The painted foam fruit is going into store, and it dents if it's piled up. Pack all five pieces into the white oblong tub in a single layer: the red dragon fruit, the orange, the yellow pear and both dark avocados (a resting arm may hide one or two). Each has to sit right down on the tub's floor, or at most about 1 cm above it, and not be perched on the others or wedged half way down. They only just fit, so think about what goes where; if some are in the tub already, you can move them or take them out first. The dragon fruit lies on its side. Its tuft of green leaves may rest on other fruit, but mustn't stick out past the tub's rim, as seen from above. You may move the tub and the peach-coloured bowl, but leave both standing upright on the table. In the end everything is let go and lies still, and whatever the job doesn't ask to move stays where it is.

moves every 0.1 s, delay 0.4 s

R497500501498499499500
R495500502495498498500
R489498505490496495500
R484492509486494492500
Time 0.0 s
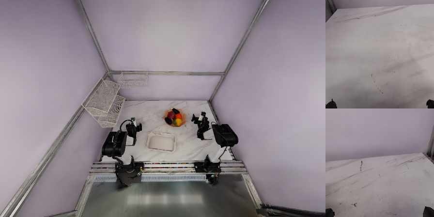C550 R595697392508513599600503492093 L437711372484543589599508514093

R477487512484490490500
R474492511481488489500
R474503507477487489494
R475509504475486488494
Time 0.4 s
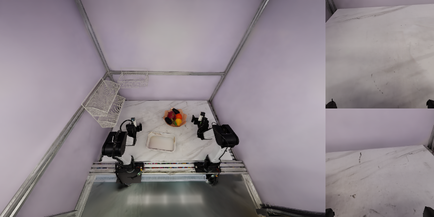C550 R595699393507522597600501492093 L437711372484543589599508514093

R474508503475484489495
R474504503476483489500
R473502502478482490500
R472505501478480491500
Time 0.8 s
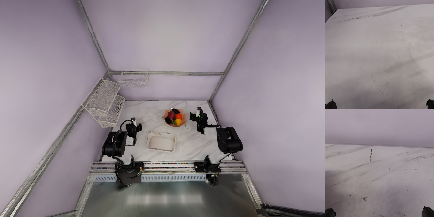C550 R588695398500536593600492504089 L437711372484543589599508514093

R472511499476479492500
R473513498476478493500
R472510498477477494494
R471508497479476495494
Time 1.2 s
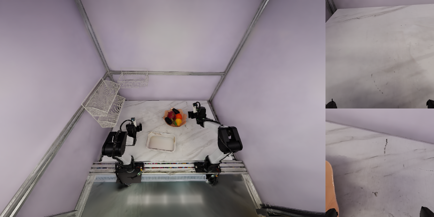C550 R581693401490554584597485520086 L437711372484543589599508514093

R470507496480476496495
R470507494480475497500
R470506494481474499500
R470505494481473500500
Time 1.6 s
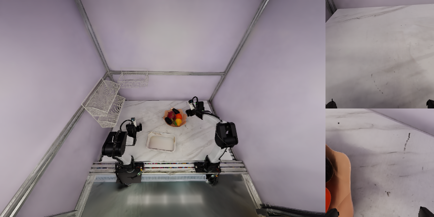C550 R574694405480570569590486541082 L437711372484543589599508514093

R470505492482473501500
R472504489483475502500
R476504485485479503500
R479504484486481503495
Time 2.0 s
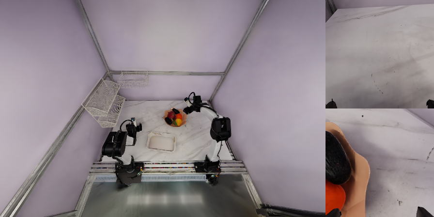C550 R566695409467581549577492563079 L437711372484543589599508514093

R482503485488483504495
R483502487490485504500
R484502486490486504500
R485501487491488503500
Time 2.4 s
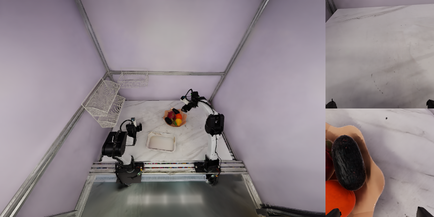C550 R560695410458585533563501577077 L437711372484543589599508514093

R485500489492489504500
R485501487491489504500
R487502486492491504500
R490503485493493503500
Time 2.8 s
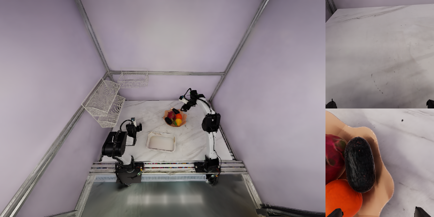C550 R558695411454585525555506583074 L437711372484543589599508514093

R493503483493495502500
R493501487495496502500
R493501490496496502500
R493501491496497502500
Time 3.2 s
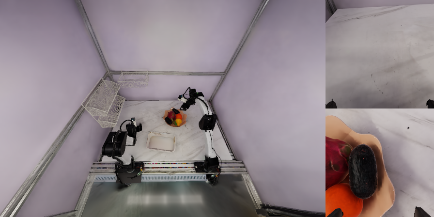C550 R555695411451585518549510587074 L437711372484543589599508514093

R494501493497497502500
R496501495498498502500
R498500498
hold
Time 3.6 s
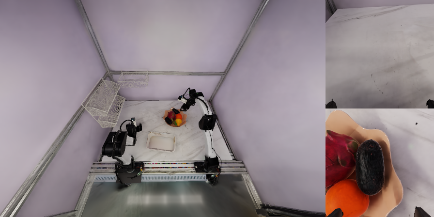C550 R555695409450585515547512587074 L437711372484543589599508514093

hold
hold
hold
R499503501500501499479
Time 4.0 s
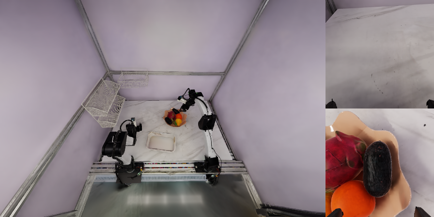C550 R553695408448585512545515588074 L437711372484543589599508514093

R497505502500501498479
R495507502500501498488
R494509502500502497500
R495511503501502496500
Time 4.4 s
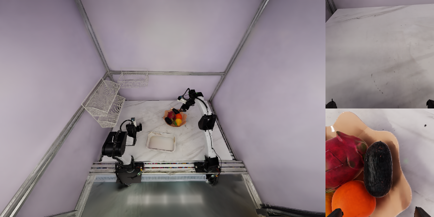C550 R553695408448585512545515588065 L437711372484543589599508514093

R496512503501503496500
R498508505502504495500
R498501507504504496500
R498496508505504496500
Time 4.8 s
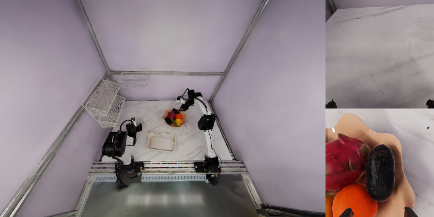C550 R551696408448585511544515588053 L437711372484543589599508514093

R497497506504504496500
R498497505504504496500
R498497504503503496500
R499497504503503496500
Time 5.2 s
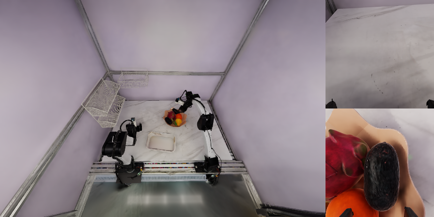C550 R549702408451586510545516588053 L437711372484543589599508514093

R500496506504503497500
R499498507504503498500
R499501507504503498500
R499502505503503498500
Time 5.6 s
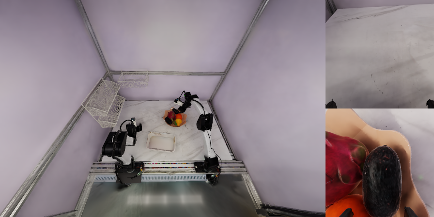C550 R547704408452587510546515588053 L437711372484543589599508514093

R498502505503502498500
R498500506503502498500
R498501506503502498500
R498503506503503498500
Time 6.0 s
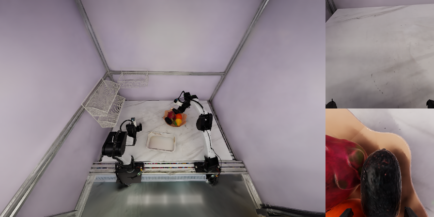C550 R546706408453587511547514587053 L437711372484543589599508514093

R498506506502503498500
R498508506502503498500
R498508506502503498500
R498511505501502498500
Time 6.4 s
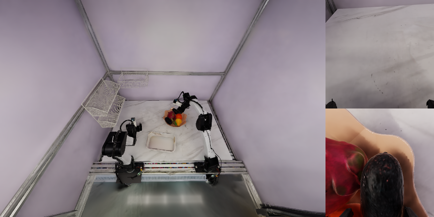C550 R545707409453587512546513588053 L437711372484543589599508514093

R498512505501502498500
R499511505501502498500
R500510504501503497500
R501509503500503497500
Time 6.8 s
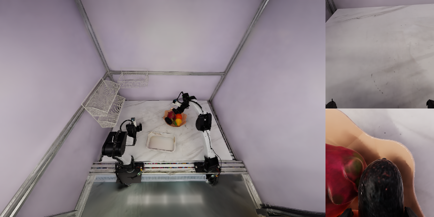C550 R544708410452587513546512588053 L437711372484543589599508514093

R502508503500503497500
R502506503500502498500
R502505503500502498500
R502505502
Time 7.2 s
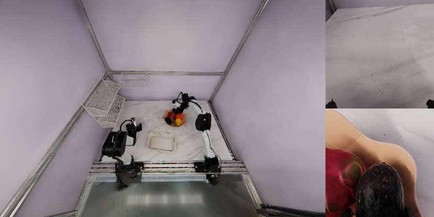C550 R543709410452587513546512588053 L437711372484543589599508514093

R501502502
hold
hold
hold
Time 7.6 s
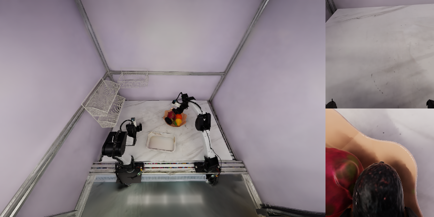C550 R543711410453587513547512587053 L437711372484543589599508514093

R500500500500500500495
R500500500500500500495
R501500500500500500490
R501500500500500500490
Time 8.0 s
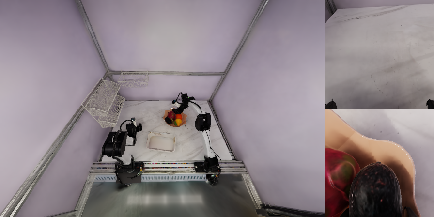C550 R543711411455588514548511587053 L437711372484543589599508514093

R501500500500500500490
R501500500500500500490
R501500500500500500495
R501500500500500500495
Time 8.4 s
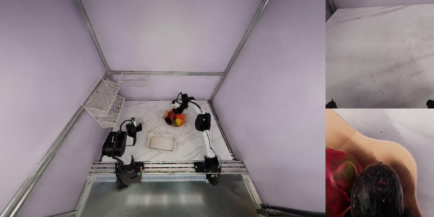C550 R543711411454588514548511587046 L437711372484543589599508514093

R501500500500500500495
R501500500500500500505
hold
hold
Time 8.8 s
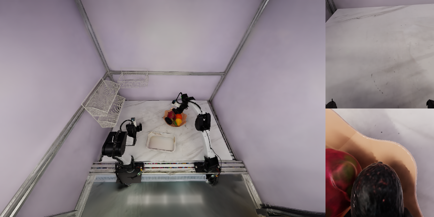C550 R543711411454588514548511587046 L437711372484543589599508514093

R500495500501500500500
R500491500
R500479500504500501500
R501467500505500502500
R500455501507500503500
R500443501509500503500
R498429498512499503500
R497420495515498502500
R495418485516495498500
R493422477517493494500
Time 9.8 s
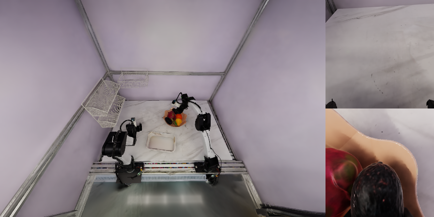C550 R543710410454588514548511587046 L437711372484543589599508514093

R488444463513492491500
R486466454509492490500
R489480459507493491500
R490486466508495493500
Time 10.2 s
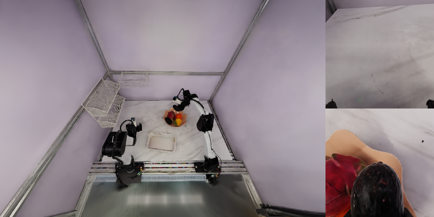C550 R543691409455586525547499588046 L437711372484543589599508514093

R491488469509496494500
R490488466509496494500
R487485465510495495500
R485484466510496496500
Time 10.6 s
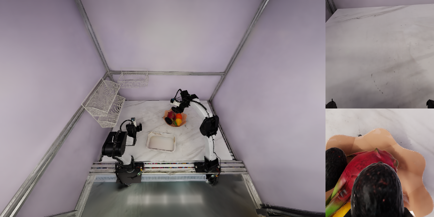C550 R538687395461589522539494592046 L437711372484543589599508514093

R487486465509497496500
R487488465508498496500
R488489465508498496500
R488490465507498496500
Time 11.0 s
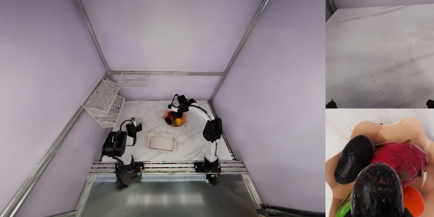C550 R535691382467592521532490594046 L437711372484543589599508514093

R489491465507498496500
R489491464507498496500
R489492464506499496500
R489492464506499496500
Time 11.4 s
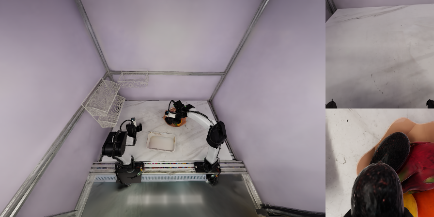C550 R531693368473594521526486596046 L437711372484543589599508514093

R489493464506499496500
R490494463505499496500
R494491477505501498500
R496490480504501499500
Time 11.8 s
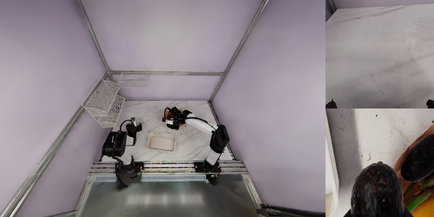C550 R526695353479595522518482597046 L437711372484543589599508514093

R498491481504502498500
R499492479503501498500
R497492478503500498500
R500491482
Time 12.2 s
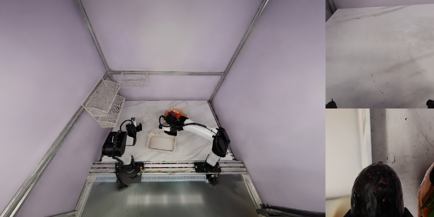C550 R522697342483596522513480597046 L437711372484543589599508514093

R502490487503501499500
R502489490
R502489491
R502489491502501500500
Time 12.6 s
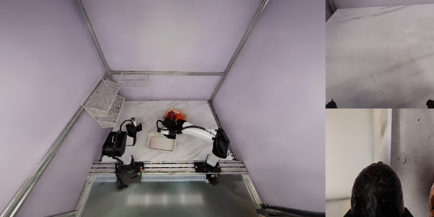C550 R520699336486596523511479597046 L437711372484543589599508514093

R502490490
R501490490502500500500
R502489492
R503489495
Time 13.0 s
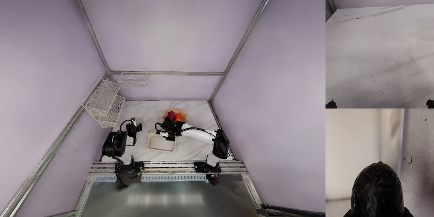C550 R519699333488597523511478597046 L437711372484543589599508514093

R504489498
R504489498
R504489498
R504489498
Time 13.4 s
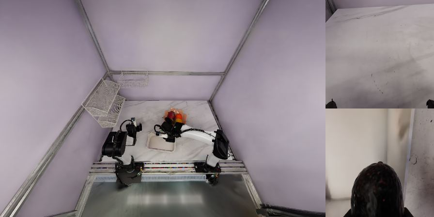C550 R518700331488597523510478597046 L437711372484543589599508514093

R503490499
R502493499
R501498500
hold
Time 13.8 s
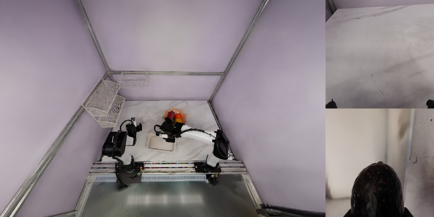C550 R519699330488596524510477597046 L437711372484543589599508514093

hold
hold
R499503500
R499506500
